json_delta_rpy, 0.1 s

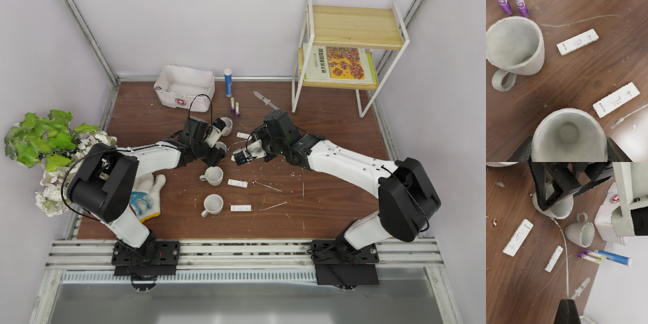R 324 -29 156, 55 48 -68, 58 37 73, 1. L 346 99 63, 48 -41 -78, -67 -75 -1, 61. Camera -150 15 874, 48 -1 -88, -1 -100 1

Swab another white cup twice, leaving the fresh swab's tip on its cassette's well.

{"right": {"position": {"x": 0.5, "y": -5.3, "z": -4.4}, "rotation": {"roll": 3.3, "pitch": 2.1, "yaw": -1.3}, "grip": 0.00}, "left": {"grip": 0.60}}
